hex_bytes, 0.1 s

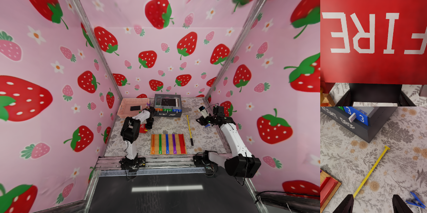R 351 687 420, -34 77 54, 85 0 53, 55. L -104 860 439, -1 100 -1, 12 1 99, 60. Camera 893, 0 77 63, 100 0 0

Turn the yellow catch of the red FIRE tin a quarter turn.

8008008008008008006717FA7F78298047F47FFCDA
